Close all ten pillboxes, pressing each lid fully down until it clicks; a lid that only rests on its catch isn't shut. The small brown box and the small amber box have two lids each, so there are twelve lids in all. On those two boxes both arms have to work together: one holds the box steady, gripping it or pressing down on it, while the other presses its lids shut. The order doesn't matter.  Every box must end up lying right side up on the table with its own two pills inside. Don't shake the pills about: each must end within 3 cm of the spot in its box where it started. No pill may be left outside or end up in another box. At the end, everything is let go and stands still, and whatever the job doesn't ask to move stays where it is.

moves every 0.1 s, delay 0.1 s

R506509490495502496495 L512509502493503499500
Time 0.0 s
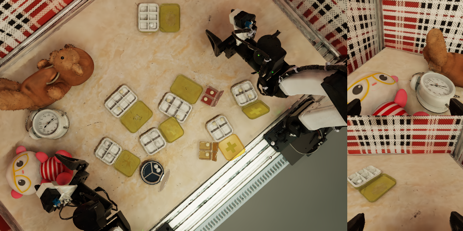C584 R536686340441525577579497561096 L411679232417506555555491583096

R512519480489503492495 L524518504486505498500
R512517481490503493500 L523517503486504498500
R515516479489504492495 L526514503483507499491
R517520476486505490495 L527513502481509500491
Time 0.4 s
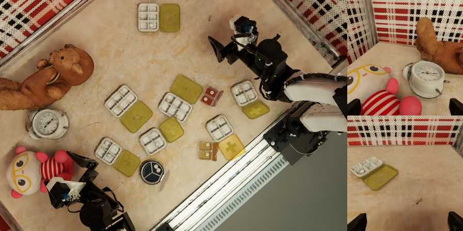C584 R538688335443533575579497561091 L418682235421512560560497580094

R519518469484506489492 L533514502478512500491
R520515468484506488495 L538517504476514500495
R521516468484507488492 L538522502473514499492
R522517469484507487495 L538526500471514499495
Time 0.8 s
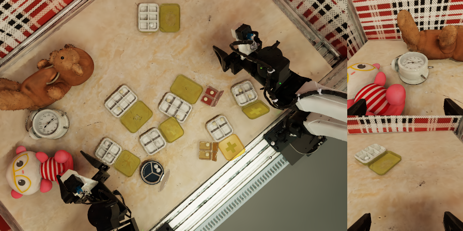C584 R541689326447544572580498560081 L428682238429520567570509571082

R521513471484507488492 L536525500470514500493
R520506473486508489495 L535521501471514500495
R518501474487508490492 L533515502473514501492
R518501473487508491495 L533511502475513502495
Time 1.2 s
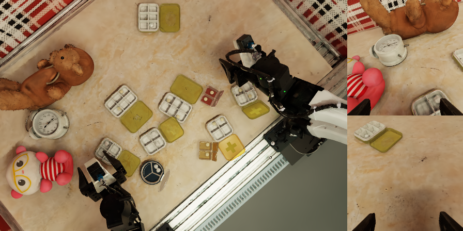C584 R544690316453558566581498559071 L442687240442538572581524553073

R520501474487508491492 L533509502476513502493
R520500474488508491495 L533507502477513502495
R520499474488508491492 L532506501478513502492
R519498473488508491495 L532506501478513503495
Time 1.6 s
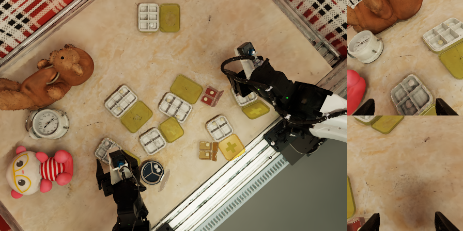C584 R547690308459569559582499557062 L454689244454553572589533532064

R519497474488508492492 L532508501477514503493
R519497474489508492495 L532507501477514503495
R519497474489508492492 L532506502478514502492
R519496474489508492495 L533506502478514502495
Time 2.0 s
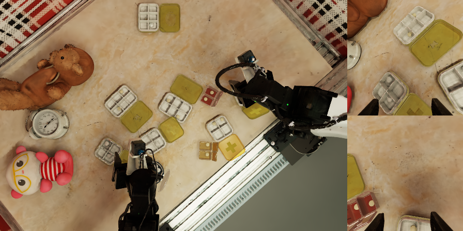C584 R549689299466579551583501555052 L466691247465566566592539509055

R518496474489507491492 L534507501478515501493
R517497475489507491495 L535507501478516501495
R515498476489505491492 L536507500477516501492
R513498478489504491495 L536506500477516501495
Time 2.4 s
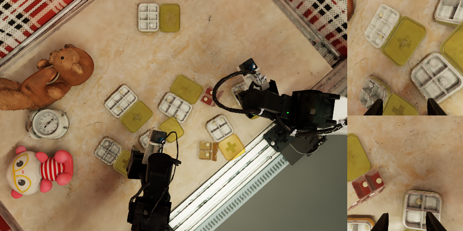C584 R551688290473587542585501553042 L478692250474579556591540487046

R511497480488503491492 L536506499477517501493
R509497482487502492495 L534506497477517501495
R508497485487502492492 L530506495476518501492
R508497486486502491495 L526505493475518501495
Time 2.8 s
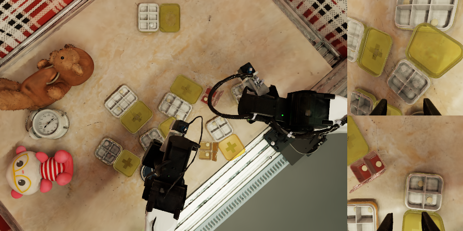C584 R552688285481593532586500552033 L490694253482588543586535464037

R507497488486502491493 L519504491475518501493
R507497489486502491495 L514503489475519501495
R508497489486502491500 L510503487475519501492
R508497489487501491500 L508502486474519501494
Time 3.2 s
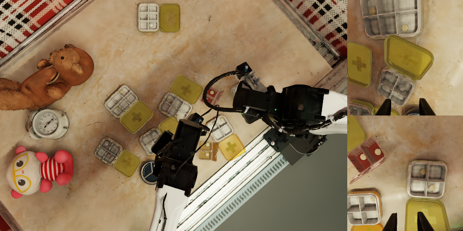C584 R552688283489597520587500549025 L497695255487596527579526444029

R508496489487501491500 L506501485474518501500
R508496490487500491500 L505500484474518501500
R508496491488500491500 L504500486475517501500
R508496492489500492500 L503500488477515501500
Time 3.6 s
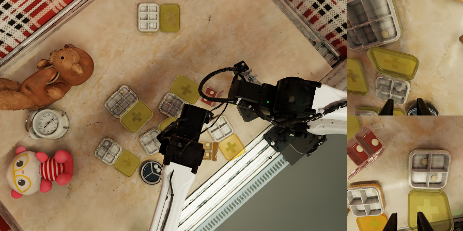C584 R552688282495600508589500546024 L501695256490599510567514427024

R507496493492500494500 L502500488482511500500
R507496494494499495500 L500501489486508500500
R506496495496499495500 L500500490489505500500
R505495497496499495500 L501500495491504500500
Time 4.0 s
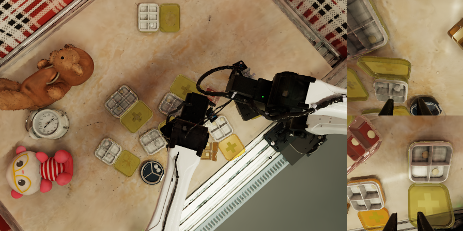C584 R553688281499600501590500544024 L502695256489599499559505419024

R505495497496500496500 L502501497492503500500
R505495498497499497500 L501501495492502500500
R506496497498499497500 L500500492493502500500
R506496498498499497500 L500500490493501500500
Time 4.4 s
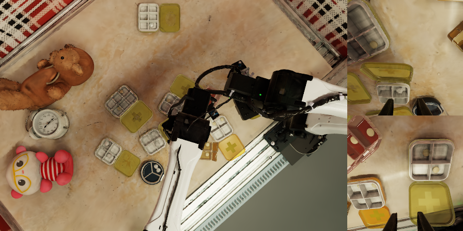C584 R552688281501600499590500544024 L503696258489599497557503418024

R506496498499499497500 L499500490494501500500
R505497498499499497500 L499500491494501500500
R504498499 L500500491495501500500
R503499499 L500500493495501500500
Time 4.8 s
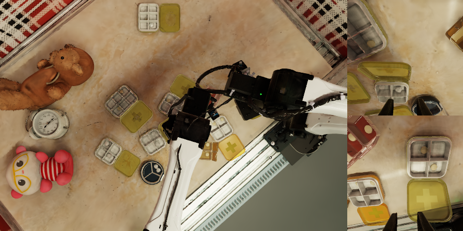C584 R553687280503600498590498544024 L503696257489599495557502418024

L499500495497500500500
L500500497
hold
hold
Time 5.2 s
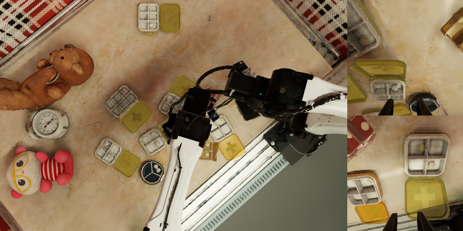C584 R554687280504600497589497545024 L503696255489599491556499417024

hold
hold
R495511499501502503500 L501510505502500499500
R491523498503504505500 L502521510504500498500
R495532494505504506500 L504530510505500497500
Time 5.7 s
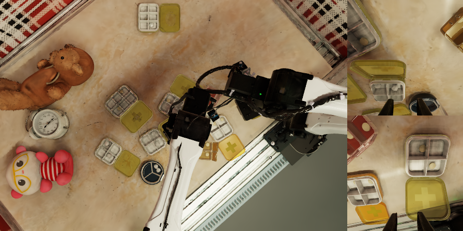C584 R553688280503600498589498545024 L503696256490599492556499417024

R500534491507505505500 L506534510504500497500
R502526492509504506500 L506530508504500495500
R503520494509503506500 L505525507505500494500
R503513498507503504500 L502517502503500496500
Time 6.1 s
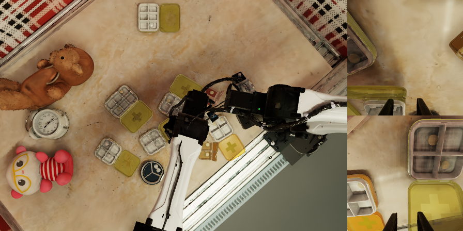C584 R555698275502600501589498546024 L504705256492599493556498417024

R504509500505502501500 L499509502502499498500
R502506503504503501495 L500502504502500499495
R502506503503502500495 L499501503502500499495
R503506504503502500492 L499501502502500499492
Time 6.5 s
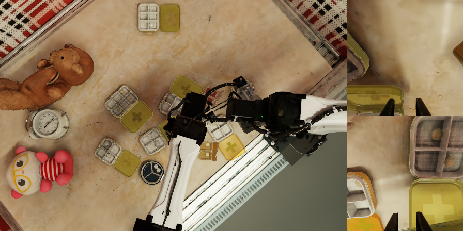C584 R556699273500600504589499546021 L505708256494600493556498417021

R503505504503502500492 L499501502501500499492
R503505504503502500492 L499501502501499500492
R503505503503502500494 L499501501501499500494
R502503503502502500495 L499501501501499500495
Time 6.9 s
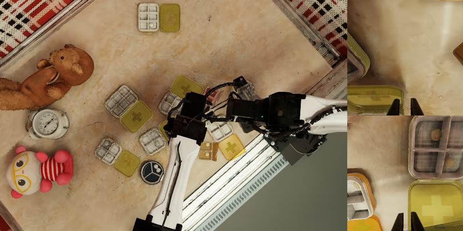C584 R556700274500600504589498546009 L505709256494600493556498417009

R500501502501501501495 L499501501501499500495
hold
hold
hold
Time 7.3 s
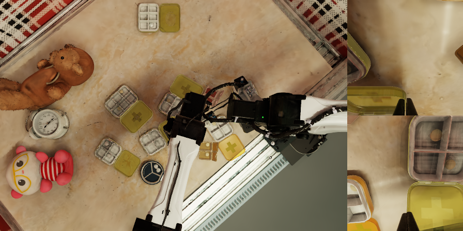C584 R556701274499600506589498545002 L505709256494600494556498417001

hold
R503495498495498497506 L502493503504501495500
R505490496490495494500 L505488505507502489500
R504487495484494492500 L506483507511503483500
R500484494480493492500 L508479509515503479500
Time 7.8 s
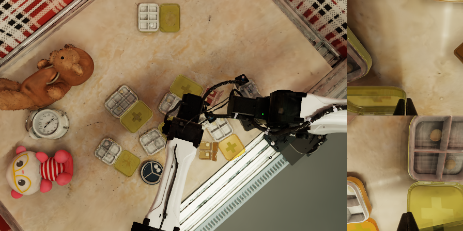C584 R557700275502600503590497544002 L504708256499600497557498418001

R499487494477494491500 L508478509517504477500
R499488494475494491500 L509478509519505476500
R499490494474494491500 L508480508519505475500
R499490494474495491500 L508481508520505474500
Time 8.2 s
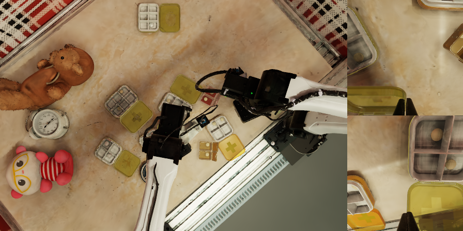C584 R556697278511598485590497544002 L503704255519598509557497418001

R499490494473495491500 L507481508520505474500
R499489494473496491500 L507480508521506474500
R498490496474497492500 L507478508522506474500
R498491496475498493500 L506478507522506474500
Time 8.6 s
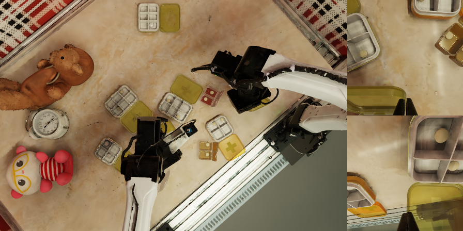C584 R554697282521592466589496545002 L501702253541588523557495418001

R497494496479499494500 L505477507523506475500
R497496496482500495500 L505477507524506475500
R498497494486500497500 L504477506524506475500
R499497493490500498500 L503477505524507475500
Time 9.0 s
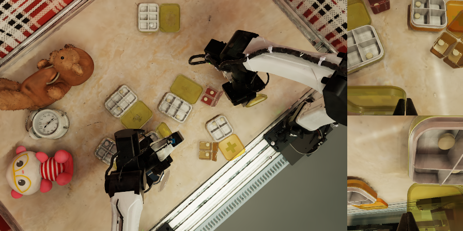C584 R552699284527584454589497545002 L498700251559572536557494418001

R500496492492500499517 L501479505523506477500
R500496492493500499517 L500481504522505479500
R500496492493500499511 L500488502518504483500
R500495492493500499500 L500495501514504486500
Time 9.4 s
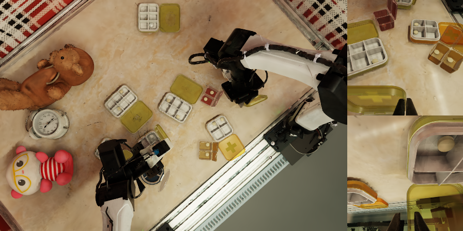C584 R552699284527584452589497545018 L496698250572552546557495418001

R498491502496500499500 L501500501508503491500
R497486512499500499500 L502502501504503495500
R496473515505500502495 L503500501503503497519
R500463514510500503495 L503500501502502498519
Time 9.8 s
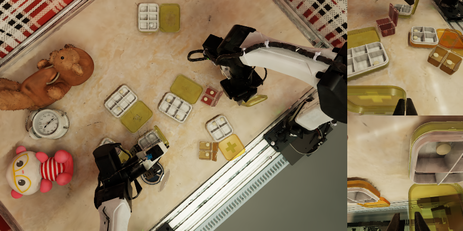C584 R551697287525584453590498545018 L495699250575544549556495418004

R504466506509500502495 L503499501502502498512
R511470492509501504494 L503498501502502498500
R517479480508501504495 L503497501502502498500
R522483470508500503495 L495499488496503501500
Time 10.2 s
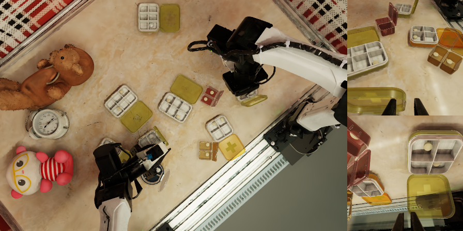C584 R551688289519591463590499545009 L495699250576544549556495417019

R524485468508500503495 L486502475490503504500
R517490478505501501500 L486501476490503504500
R512495488502502499500 L485486482489502509495
R506499495500503498500 L485473486488502514495
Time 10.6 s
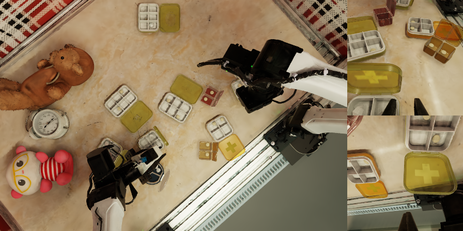C584 R556683281514595471588501547000 L491700245575548545556489418018

R505501497499502497500 L485471491490501514495
R504500497 L492478500489499518494
R504500497 L501491505485497520494
R504500497 L506493509482497523495
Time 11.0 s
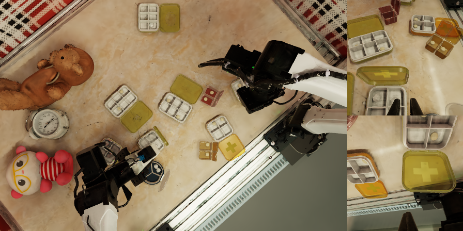C584 R557683280514595471589500545000 L487692246568561541557493418009

R503500498 L507490511482496525495
R502499498 L503490509487496521500
L502494506490497515500
L500498503492497511500
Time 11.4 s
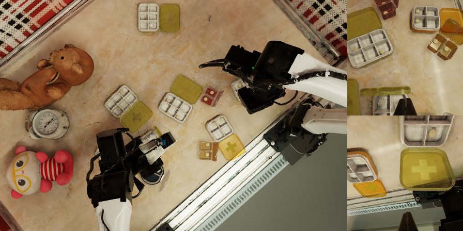C584 R557684280516594471590499545000 L493687251555577532556495417000

L500498504494498508500
L501496505496499507500
L503495505498500506500
L502494506498500505500
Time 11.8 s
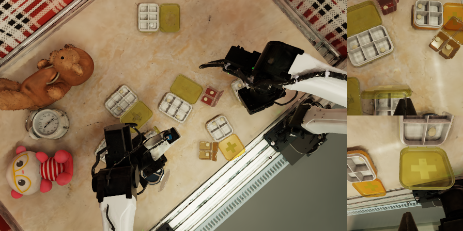C584 R557683280516594470589499545000 L494687252550582529557495418000

L502494506499500505500
L502494507499501505500
L501495504499500504500
L500497503499500503500
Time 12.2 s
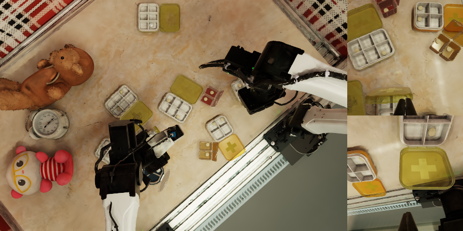C584 R557683280516594470589499545000 L495686254548583528556496417000

L499498501499499503500
L499498502499499503500
L499498502
L499498502
L499498502
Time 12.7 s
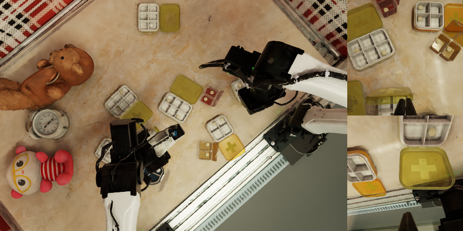C584 R557683280516594470589499545000 L495686254547584528556496417000

L499499501
hold
hold
hold
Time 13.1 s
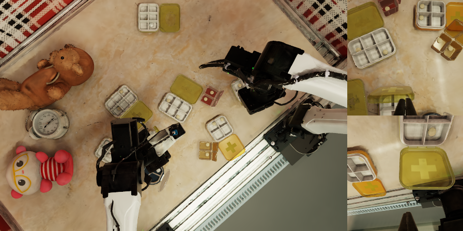C584 R557683280516594470589499545000 L495686254546585527557496418000

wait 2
R507508497505506502500 L504504508496496504500
R514516493509512502500 L508510516492491508500
R519527487512517503500 L513519522489488511500
R515533486514520504500 L514526521487485513500
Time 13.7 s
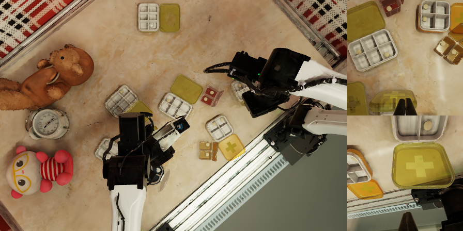C584 R562686277514595473592498540000 L498687258541588525559495419000

R507528492512517503500 L507522514489486511500
R500527503513520504500 L498522509489485512500
R495528512514522505500 L490521505489483513500
R494519520516522505500 L476511496488482514500
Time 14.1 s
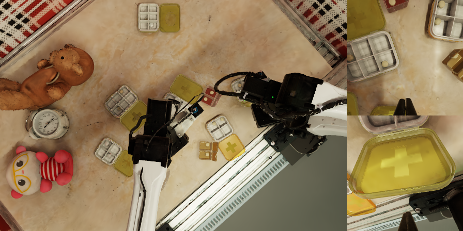C584 R567694272510598482596495526000 L503695263529594518567493426000

R491505528517520505500 L464502485487483515500
R488496529515516505500 L465494480488486512500
R484490534511510504500 L465497478489488512500
R478484539507504505500 L463503476489488512500
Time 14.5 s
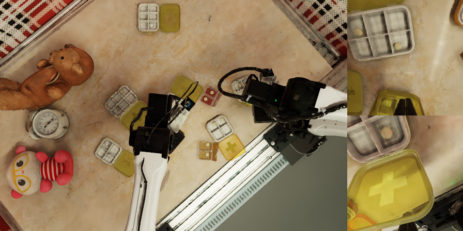C584 R568697276506600492599495509000 L495696262515598511578495437000

R473480544505500505500 L462506473489489512500
R472490545505497505500 L464509476492491510500
R473501545505496504500 L466513477494493508500
R475509542505496504500 L471517480497496505500
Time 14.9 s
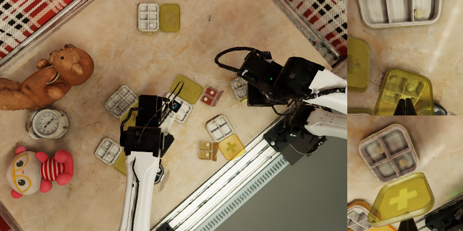C584 R562693287503600494600497502000 L486698257505600503584498446000

R476511542505497504500 L475517485500498503500
R478514538506498504500 L480517489
R479516535506498505500 L483517491503500501500
R482520530506498504500 L488516493
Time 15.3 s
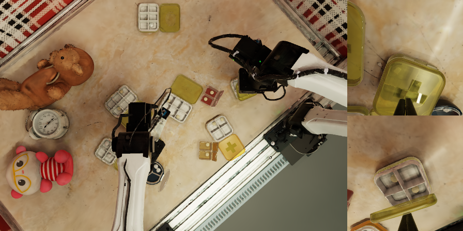C584 R557697297503600494600497502000 L480705252503600500586497449000

R486523526505499503500 L491516493501500501500
R491521518504499502500 L495512489498501501500
R496520512503500501500 L496512483494501501500
R502517505501500499500 L497497481493500501500
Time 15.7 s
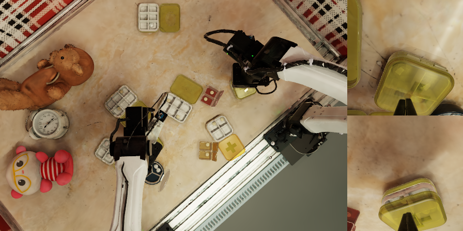C584 R554702301501600495600499502000 L478708251503600501586498450000

R506514501499500497500 L498482481493499501500
R509511499498499496500 L499469480492498501500
R509495498499499496500 L502464484496496501500
R509480498499499496500 L505464485500494501500
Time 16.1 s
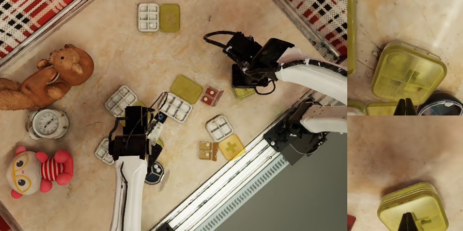C584 R555704301502600495600498502000 L478704248503600496587496451000

R509468497499499496500 L507469482500493501500
R493471511504495502506 L509473481500492501500
R481482522507491505506 L509475481500490501500
R475495528507489506506 L508476480500489501500
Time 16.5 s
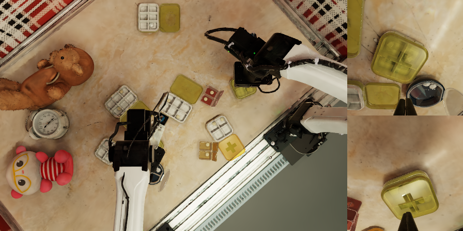C584 R554697301502600495600498504001 L480696246502600497590497456000

R469500532509484507506 L510474477500486501500
R464501536511479509505 L513472475499483502500
R460499538512476511505 L514475474500482502500
R458498540513475511500 L513479476500481501500
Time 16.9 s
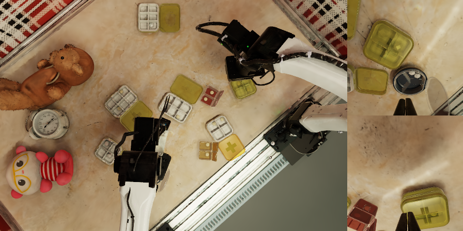C584 R547697307498600499598502518004 L485689241502600499594498466000

R458498540513475512505 L512485476500480501500
R457498539512475512500 L512489474500480501500
R457497538512475512500 L513494472499481501500
R456497538511475513500 L513497471499481501500
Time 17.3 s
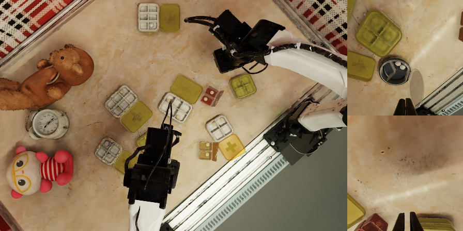C584 R537697316490599507591507541009 L490684236502600501598498482000

R456496537511474513500 L510500475499481501500
R456496537511474513500 L508503477499481501500
R456496536512474513506 L505505480499481501500
R456496536512474514506 L504505482499481501500
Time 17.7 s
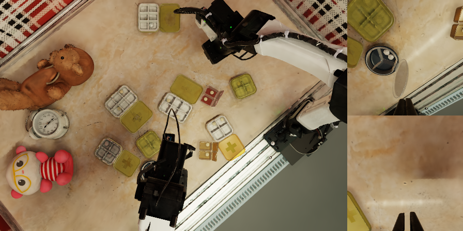C584 R527697325480597510579510561010 L495683230502600501600498498000

R456496536511474514506 L503505486500481501500
R457495535511475514500 L502505488500482501500
R465495528509481512500 L500504491500487501500
R469495524510480512500 L499503492500487501500
